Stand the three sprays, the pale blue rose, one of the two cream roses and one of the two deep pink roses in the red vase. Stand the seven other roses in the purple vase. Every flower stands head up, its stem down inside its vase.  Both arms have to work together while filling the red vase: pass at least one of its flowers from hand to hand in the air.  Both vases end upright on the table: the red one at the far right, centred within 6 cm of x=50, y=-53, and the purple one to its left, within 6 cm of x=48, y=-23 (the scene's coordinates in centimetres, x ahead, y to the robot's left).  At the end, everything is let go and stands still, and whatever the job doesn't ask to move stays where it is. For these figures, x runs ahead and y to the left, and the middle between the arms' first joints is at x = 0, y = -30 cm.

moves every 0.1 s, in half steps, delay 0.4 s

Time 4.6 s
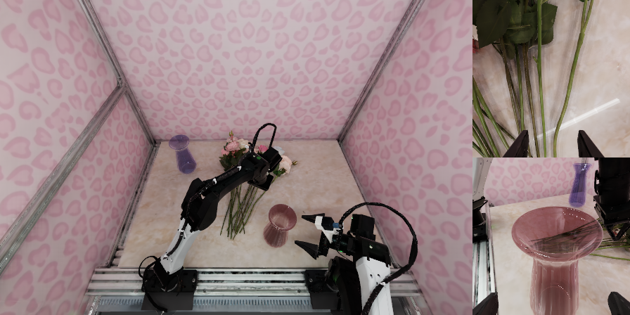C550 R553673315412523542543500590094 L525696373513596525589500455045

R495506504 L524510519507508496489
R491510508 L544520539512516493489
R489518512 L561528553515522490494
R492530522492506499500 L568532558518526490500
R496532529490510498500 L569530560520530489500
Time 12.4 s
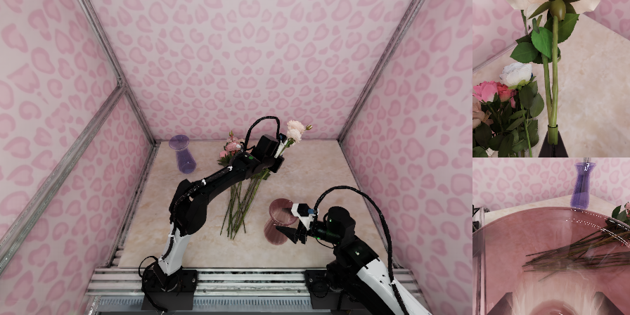C550 R536670323413526541543502590069 L544667390555560558573499431002

L501508502
L501508502
L501506502
L501504502
hold
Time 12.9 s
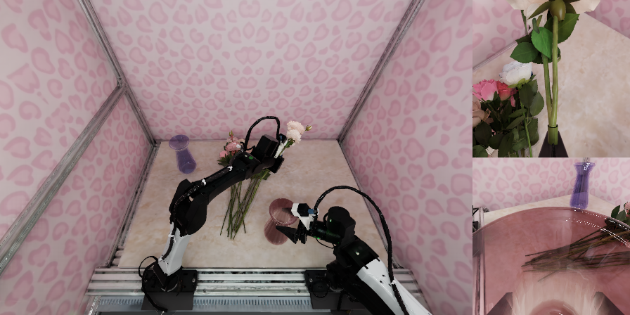C550 R537671323413526541543502590069 L544668390555561557573499431002

L503496500
L500496500
L500496500
R515502537500514500490 L500448497511512486499
R531500573500526500490 L499400496521522472499
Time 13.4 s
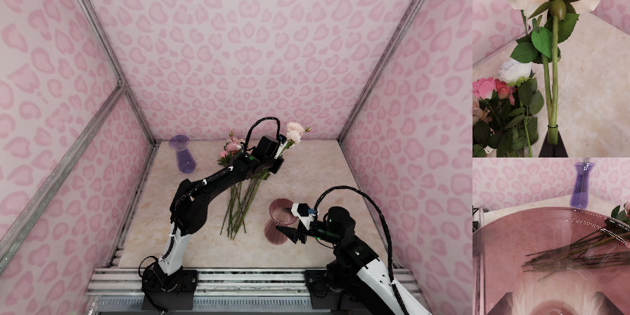C550 R537671323413526541543502590069 L544669390554562557573499431002

R545496606503538500490 L492358494530530458499
R553490619506544501490 L486314489540534447499
R552478618513540503490 L486284483547538441499
R552470618515540503490 L490276475550540438499
R554464621518540503490 L490286469549542440499
R554464621518540503490 L488302463549542442499
R557464621518540503490 L484306461547542444499
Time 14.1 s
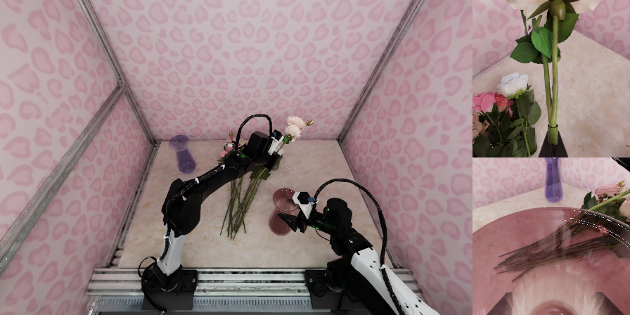C550 R544675340424532557561506579069 L541656391571546554563492423002

R560466621518540503490 L477304456544544443499
R563466622517538502490 L474294452546544442499
R564464620517538502490 L470278450549544442499
R564464620518540500490 L468276448550542441499
R566464619518540500490 L466300453547542444499
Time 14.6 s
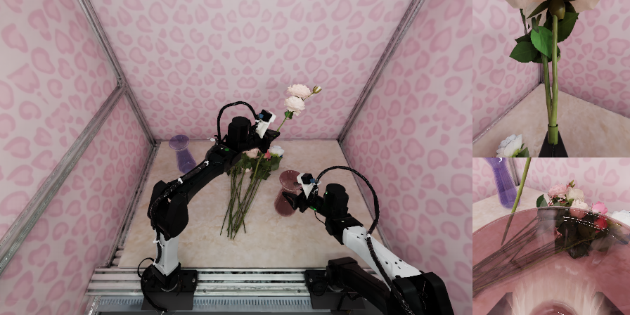C550 R552675360438532572577505564069 L539629391589511545546492411002

R568468618516540500490 L478380464529532463499
R573470618516540500490 L488444476515522480499
R570478608516538500490 L496484483504512492499
R567488598516536500490 L500492487502506496499
R551504562513526500490 L498490491
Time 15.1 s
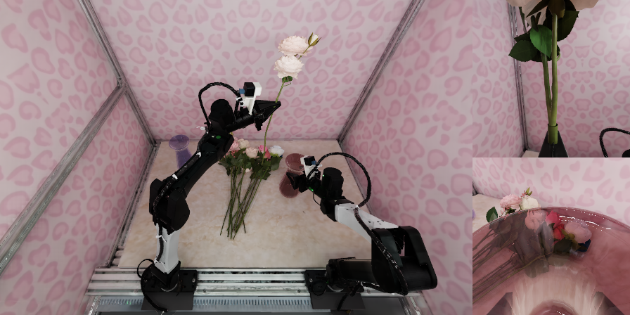C550 R561675382455532584589504546069 L534591387593469520523505403002

R535514533513518500490 L498494494
R526512513513512500490 L499494496
R521508506516508500490 L499496498
R518514500513508500490 L499498498
R519526495510506500490
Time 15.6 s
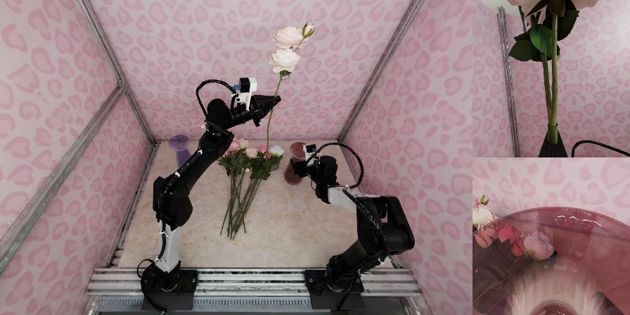C550 R570679400471532590595502530069 L533587385592464513517507402002

R519522492507506499490
R518520490504506499490
R520518489500506500490
R520518486499508498490
R520520486499508498525
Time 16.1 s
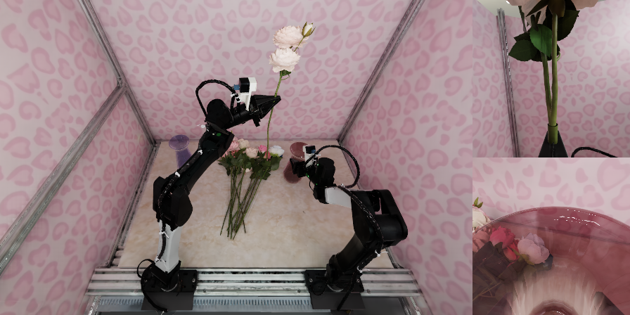C550 R570681403472527592596501529069 L533587385592463512516508402002

R520518486499506498525
R518520488497506500521
R515546483486504499500
R507556484479502499500
R503546487482502500500
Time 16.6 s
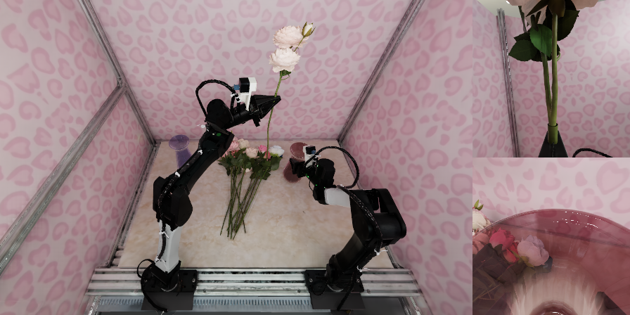C550 R570679403472522594596500528082 L533587385592463512516508402002

R502536493483502498500
R501532494486500499500
R511524453489500499500
R520516414493500501500
R529504384
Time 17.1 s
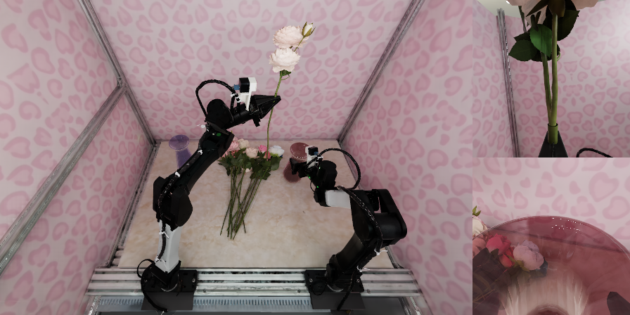C550 R572679402474520595596499526092 L533587385592463512516508402002

R531488382
R505458405508486501500
R482440421510474502500
R445404465512458506460
R420390490511446507460
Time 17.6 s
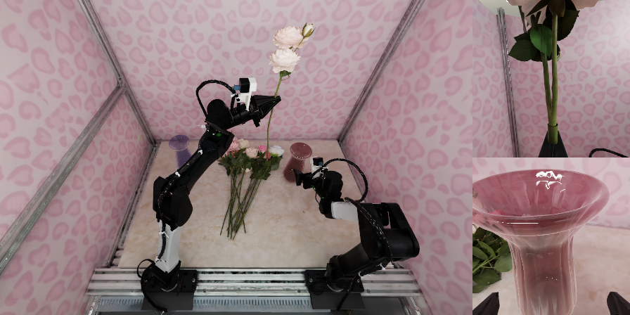C550 R578683385478526594597501522092 L533587385592463513516507402002

R404380511506438508460
R400362517508434506480
R395358508505430506490
R392366500501428504500
R394374496497430505500
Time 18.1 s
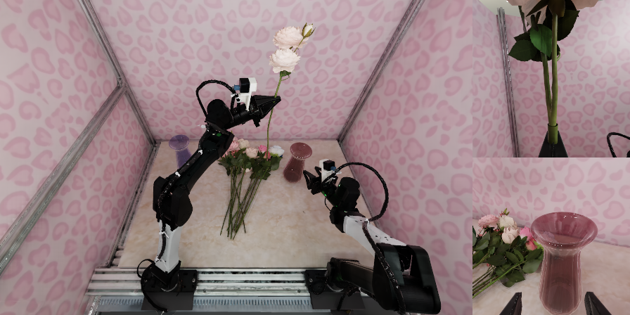C550 R573663378460515591592502540044 L533587385592463513516507402002

R397378491494432505500
R402378490493434504500
R406376492493436504500
R399386500493440504500
R391400506491442505500
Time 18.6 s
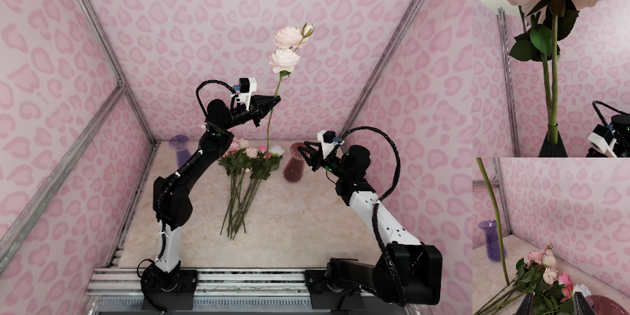C550 R558633381432505573573499568034 L533587385592463513517507402002

R380448518488458504500
R376488529484474503500
R393518530484486500500
R414518537487496500500
R454512532492502499500
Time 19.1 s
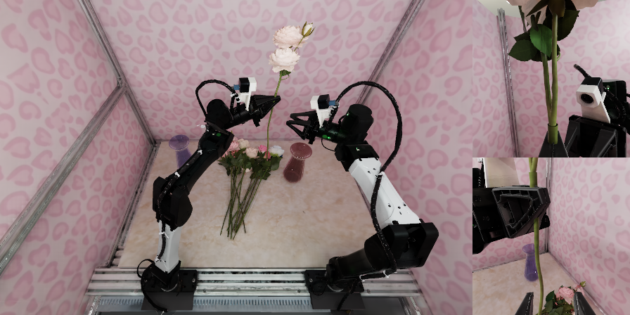C550 R538602384409499542542495591034 L533586385592463513517508402002

R476504522494504499500
R490500513
R489498509
R489498506
R488498504
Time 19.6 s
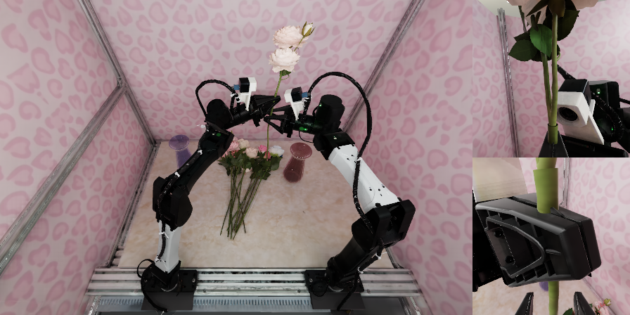C550 R523605387407501537537501593034 L533587385592463513517507402002

R488502504
R491508505
R495510504
R498504501
hold
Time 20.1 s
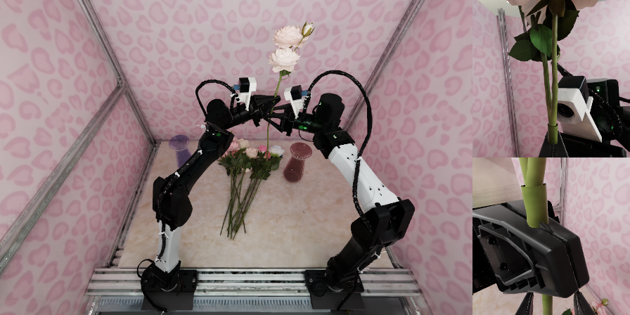C550 R522603388407501537537501593034 L533587385592463513517507402002

hold
R500496497
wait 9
R500498500500500500466
R500498500500500500466
R500498500500498500487
R507498505 L502502496
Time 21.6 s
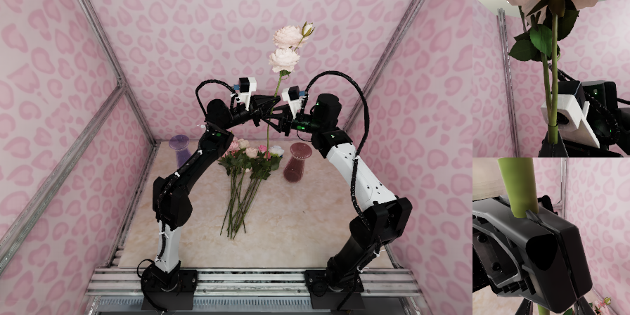C550 R522605389407502537537503593034 L533587385592463513517507402002

R507498505 L502502496
R505498503 L502502496
L502502496
L502500496
L502502496
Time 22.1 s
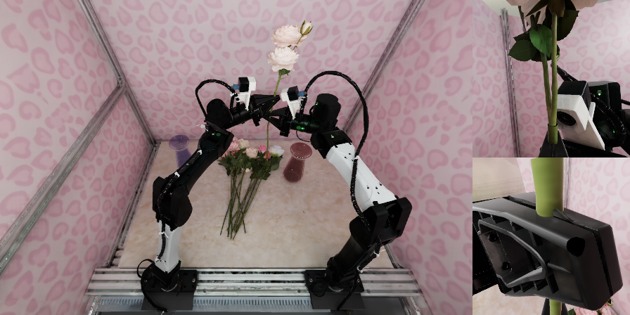C550 R521605388407502536536502593001 L532586385592463514518506402002

L502502496
L502500496
hold
L500500497504502502539
L500500497503502500539
L500500500502500499525
R498508501 L499496506
R498508501 L499498508
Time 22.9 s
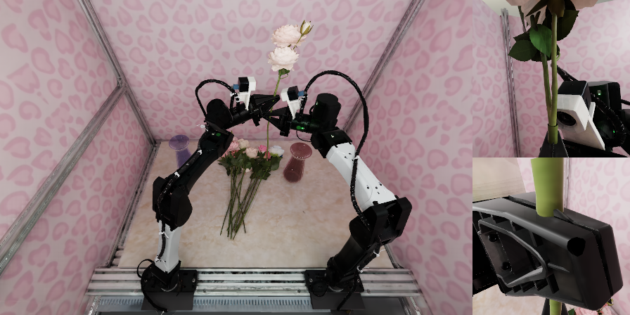C550 R521605388407502535536503593001 L532587385592463514517507402009

R498508501 L499500508
R498508501 L499500508
R498508501 L456504500
R498510501 L411510492
R525496495503520500500 L377518482491496502500
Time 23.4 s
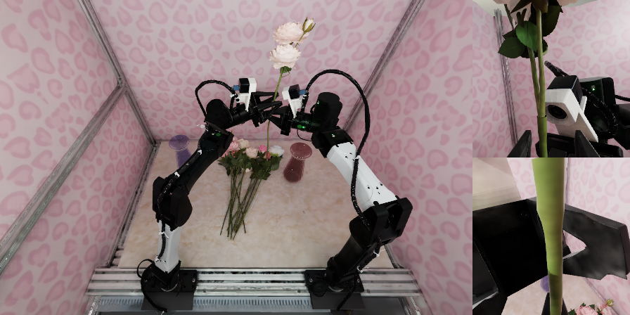C550 R521604388407502536536503593001 L532587384592463511516510402040

R552484488504542502500 L358504468494496502500
R576466479505560503500 L398518460486490511500
R591432470512568506500 L446548462476484522500
R595420471515572506500 L485596481462478533500
R594436480511574507500 L499636506455472539500
R589462492504576505500 L500668528447466543500
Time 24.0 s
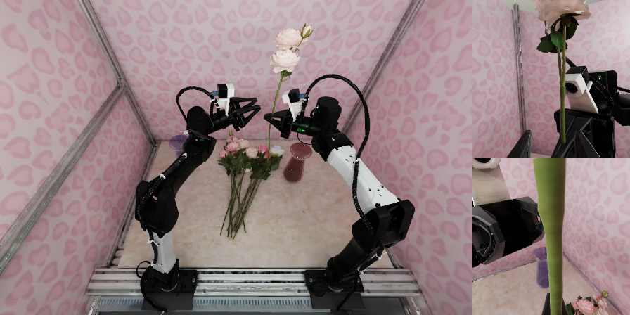C550 R524608388410504544544505589001 L513592386592466520523502403040

R586480497499576506500 L499684537444464548500
R577486497498576504500 L495682535444462548500
R578482491501576504500 L490672526448462550500
R579478495502578506500 L485662517450464549500
R582478503504578505500 L482656512452464549500
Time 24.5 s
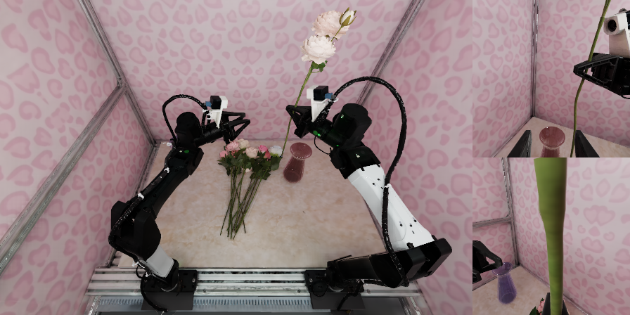C550 R540594383437495577577498563001 L508606382591488539537489408040

R598492541504562505500 L480654511451464548478
R613500573503544503500 L482654512451464548478
R614508596504526502500 L483654514450464549488
R601508598505514503500 L480654516450462549500
R558502569511498504500 L476650512451462548500
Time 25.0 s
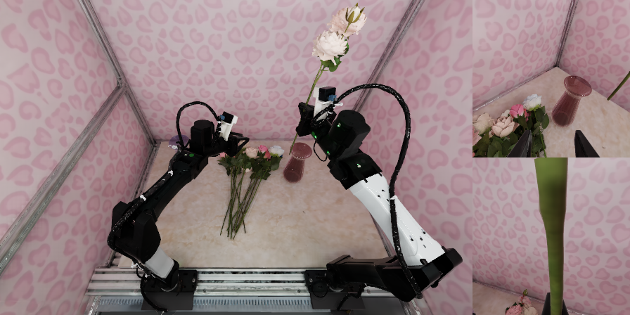C550 R552592384476494597597499524000 L506637388576530558565476428030

R531492544516492507500 L472646507450460546500
R509472514519490508500 L473644504449460544500
R497468500518490506500 L472644500449460544500
R491474495512492506500 L465648495447462543500
R493482495508496504500 L461650490444462543500
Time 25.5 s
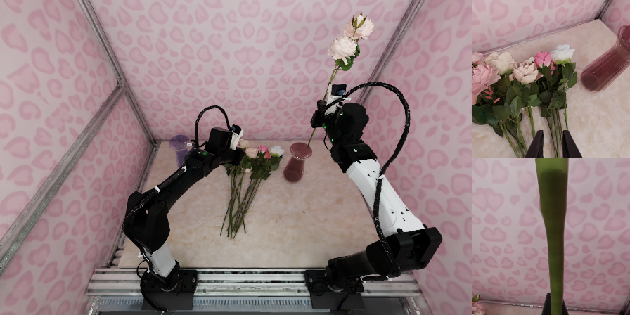C550 R574603404493500600600498507000 L504663391549565558585481451019

R497488497507498505500 L454646491442462542500
R497490497505498503500 L448640490439462539500
R499492496 L456600481452472529500
R500494497 L462564469465482521500
R500494497 L468530464477490513500
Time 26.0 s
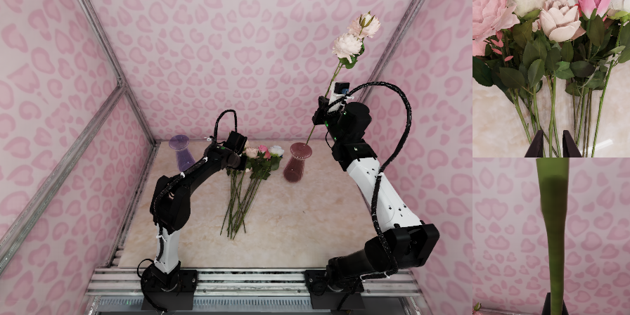C550 R573600405489494599599499511000 L501687395519588543596492475019

R502496496 L477514475486494509500
R502496496 L480510482489496506500
R502496496 L482510484489496506500
R503498497 L486508486492496506500
R502496496 L492508491495498504500
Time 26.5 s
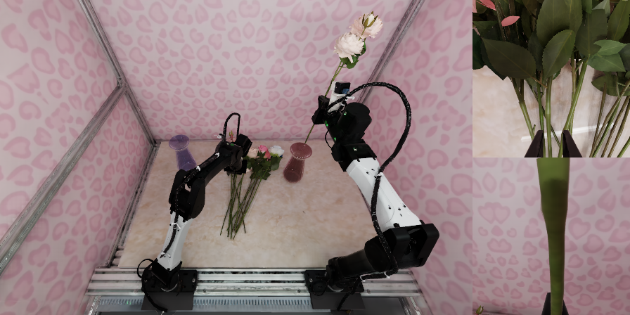C550 R573599405488493599599500512000 L498699394506595529599499484019

R500498497 L496508495
R500498497 L500508497
L500506497
R500496497 L502506499
L502506499
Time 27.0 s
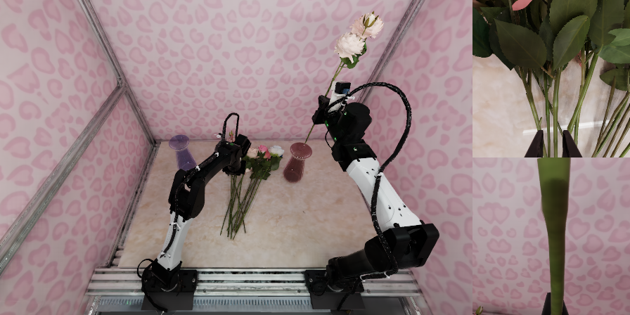C550 R573599405489492599599500511000 L496699392503596526599501487019

L502506499
L502506499
L500506500
L500506500
L500506500
L500506500
L500504500
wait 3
R498534501
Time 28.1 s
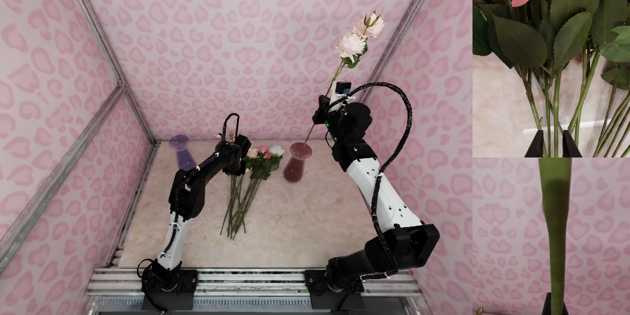C550 R573599404489492599599500511000 L496699392503597526599501487019

R497566500
R498606504496500501500
R499620508
R500618510501500504500
R502612509504500505500
R501598507505500506500
R499596511506500508500
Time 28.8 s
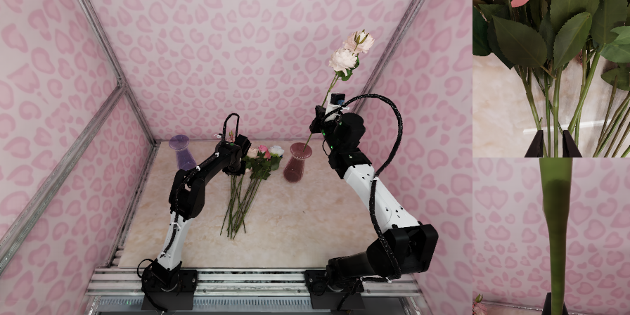C550 R573613404488498599599500512000 L496699392503597526599501487019

R497606515504500507500
R497618515498500507500
R497598513
R499570508504500505500
R499530508508500504500
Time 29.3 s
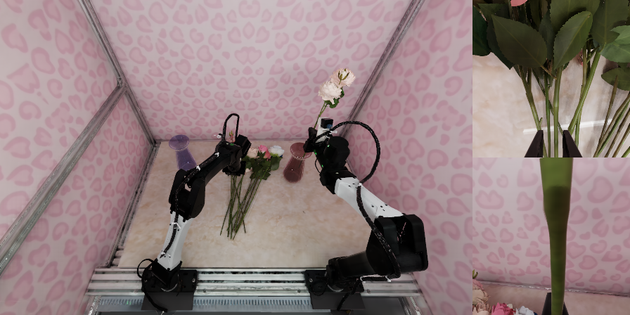C550 R573638404489502599599502511000 L496700392503597526599501487019

R499510506508500504500
R499504506508500504526
R499510506504500502526
R499516506501500502517
R499526506
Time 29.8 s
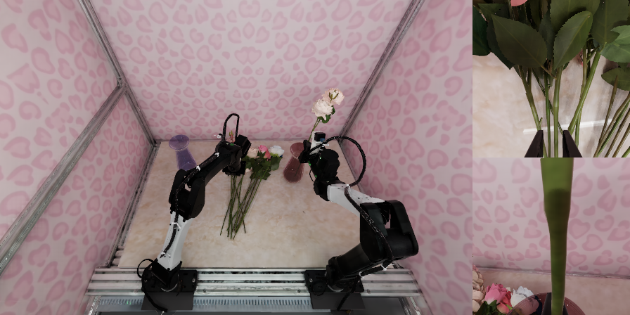C550 R573654405489504599599503511000 L496700392503597526599501487019

R498526504
R500520503
R498508501
hold
R504492461
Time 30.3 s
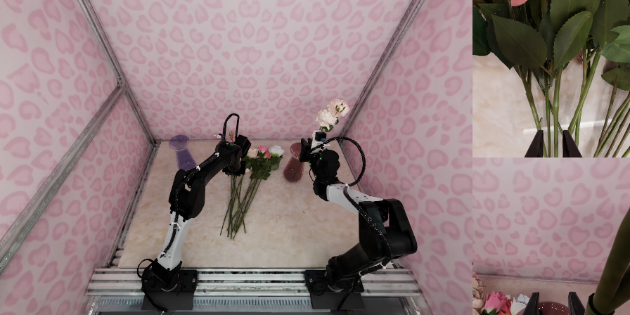C550 R573653405489501599599504511025 L496700392503597526599501487019

R508484418
R513472383497500500500
R516446371497500500500
R521462383479502496500
R523502396456504490500
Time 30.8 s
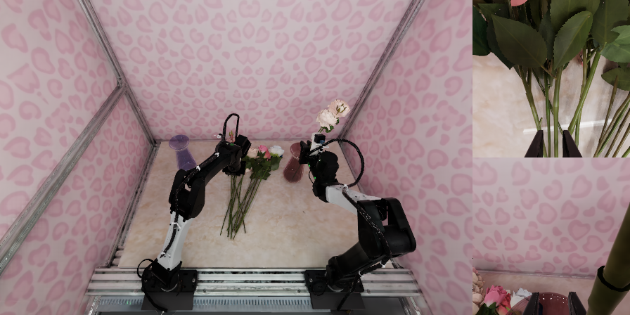C550 R573658401489505599599504511025 L496700392503597526599501487019

R526544409435504486500
R526562415422504483500
R520550440440502487500
R510540458458500490500
R505534475474500493500
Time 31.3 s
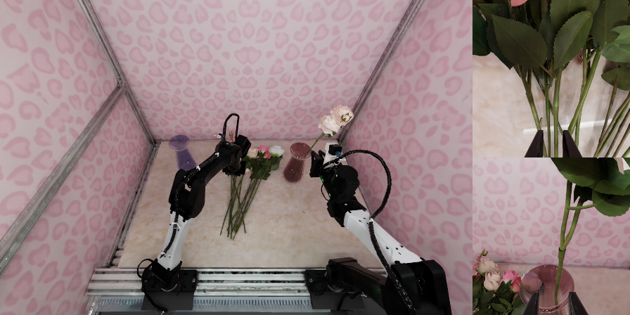C550 R577647378490511599599504510025 L496700392503597526599501487019

R502516483485500494500
R501498489493498495500
R501488492
R501482494
R500478497
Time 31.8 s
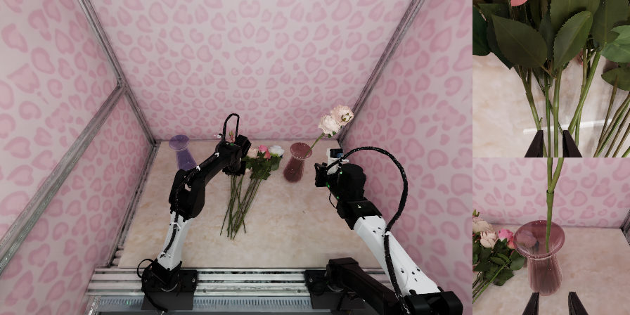C550 R580655371492536593600503507025 L496700392503597526599501487019

R502484499
R500492500
hold
hold
hold
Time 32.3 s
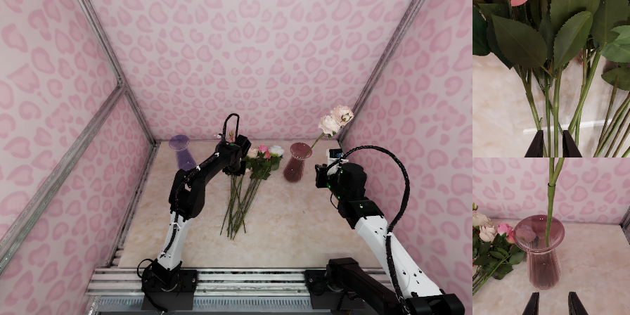C550 R580653370492538592600501508025 L496700392503597526599501487019

L501520494
L502536490497500500500
L502540490
L507526499
L508516504
L508514504
L509510505502500496500
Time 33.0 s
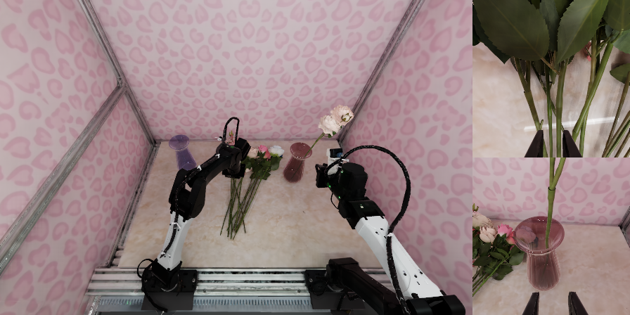C550 R580653370492538592600500508025 L494705390501597523599502487019

L508510504
L508512504
L507518502
L506524501
L504520499
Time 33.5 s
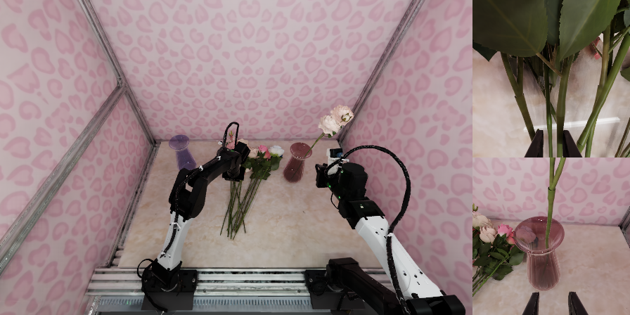C550 R580653370492538592600500508025 L495709390502597524599502487019

L504514499
L506506501
L506504501
L506504501
L504504499
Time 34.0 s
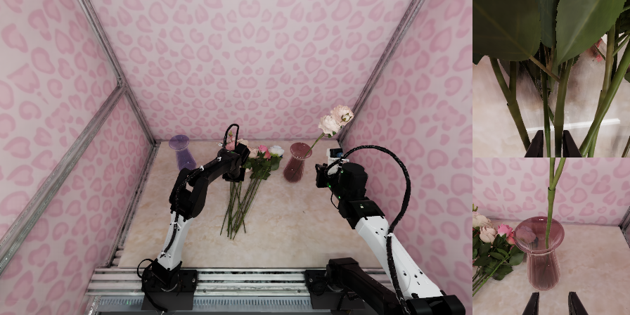C550 R580653370492538592600500508025 L495711390502597524599501487019

L504502499
hold
hold
hold
L501498502500500500482
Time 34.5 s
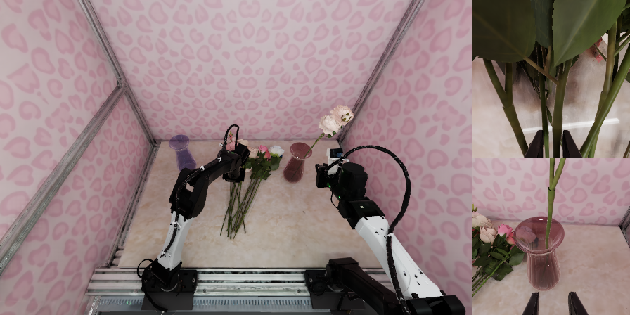C550 R580653370492537592600500508025 L495712390502597523599501487019

L502498499500500500482
L500498500500500500495
hold
hold
hold
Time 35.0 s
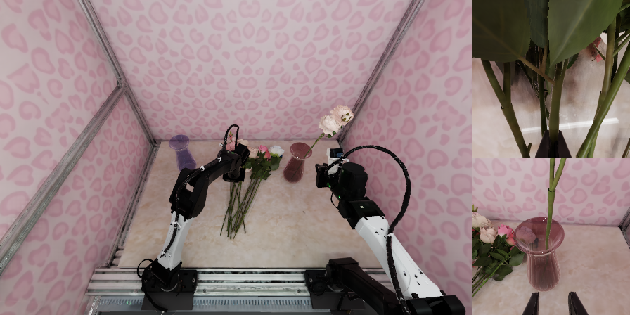C550 R580653370492537592600500508025 L495712390503597523599500487005

L501468502504500499498
L501436504510500500498
L501400507519500498498
L502366509526500497498
L500318513543498493498
L500282518558496492498
L497266518568494491498
L491274515569492493498
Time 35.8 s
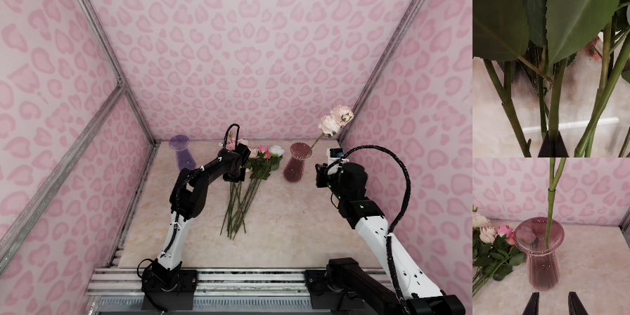C550 R580653370492537592600500508025 L495710389502597524599501487003

L473294514570490494498
L456308515570490494498
L427314515573490495498
L411304521577490497498
L401296524580490497499
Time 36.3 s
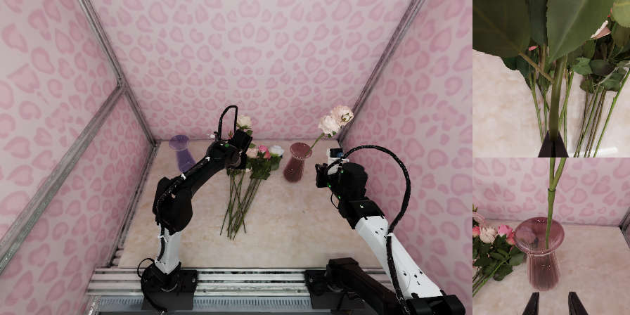C550 R580653370492537592600500508025 L497672391508583555599499487003

L392290532580488497499
L392292526578488498498
L397294519574490499499
L402294513572492500498
L404292506572492500499
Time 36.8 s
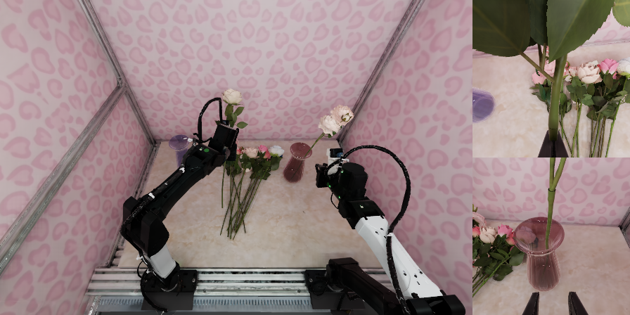C550 R580653370492537592600500508025 L483645392506558581600501491003

L408288498572492500499
L410280491572494500498
L407270488577496499498
L402260487581496498499
L397306517571500499499
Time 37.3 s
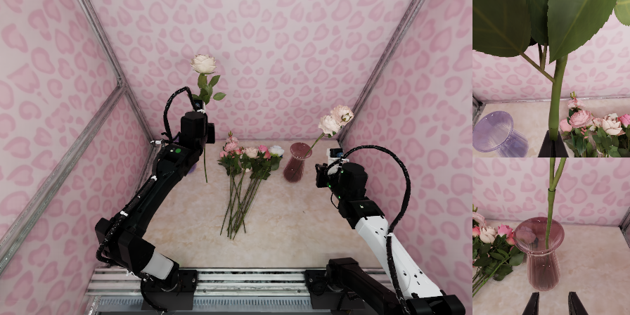C550 R580653370492537592600500508025 L464618397499528596600504500003

L400356548557502500499
L411416578540506501499
L425466595527508504499
L450490574521512504499
L465480546523512502499
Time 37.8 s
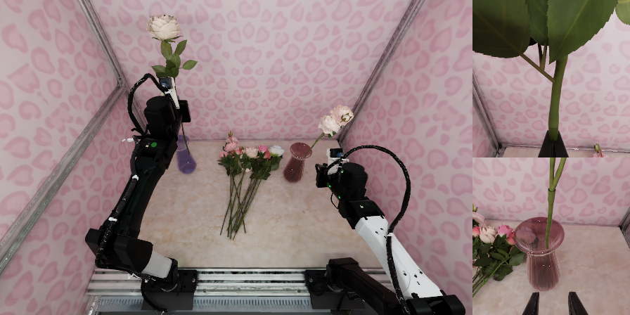C550 R580653370492537592600500508025 L442591403492497600600501508002

L486444509528510503499
L499420486533508502499
L502414477531504503499
L501420476528502503499
L499426477525502503499
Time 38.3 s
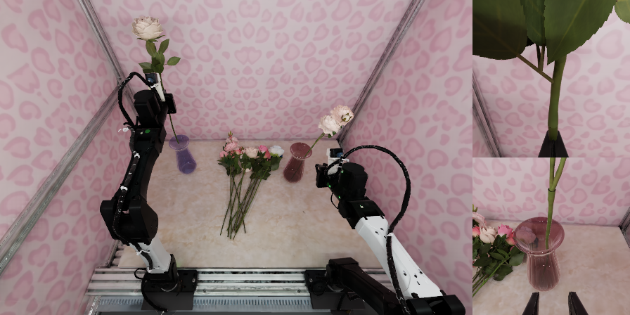C550 R580653370492537592600500508025 L429602422493500600600501507002

L499428477525502503499
L498432478523500502499
L498440478520500502499
L496450480516500500499
L498460481511500501499
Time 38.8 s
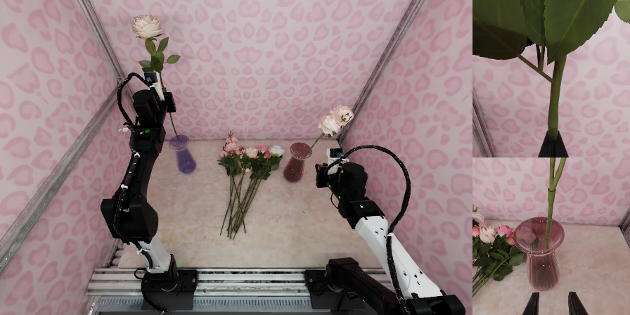C550 R580653370492537592600500508025 L430599422496495600600501504002

L499470486508500501499
L501484492
hold
L501512504
L499516506
